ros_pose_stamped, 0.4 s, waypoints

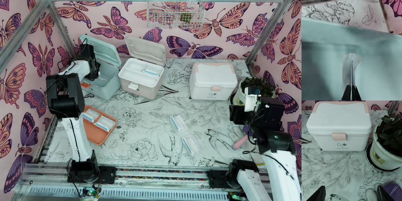R 242 -312 211, 82 0 -57, 1 -100 0, 69. L 522 393 100, 55 22 -80, 81 -39 44, 1. Camera -161 37 842, 56 3 -83, 4 -100 -1
right_pose: {position: {x: 0.2422, y: -0.3122, z: 0.2112}, orientation: {x: -0.885, y: -0.003, z: -0.465, w: 0.001}}
right_gripper: {position: 0.0694}
left_pose: {position: {x: 0.5225, y: 0.3928, z: 0.1000}, orientation: {x: 0.776, y: 0.548, z: 0.304, w: 0.071}}
left_gripper: {position: 0.0009}

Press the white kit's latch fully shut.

right_pose: {position: {x: 0.2421, y: -0.3123, z: 0.2110}, orientation: {x: -0.885, y: -0.002, z: -0.465, w: 0.001}}
right_gripper: {position: 0.0697}
left_pose: {position: {x: 0.5268, y: 0.3998, z: 0.1657}, orientation: {x: 0.760, y: 0.547, z: 0.321, w: 0.142}}
left_gripper: {position: 0.0000}
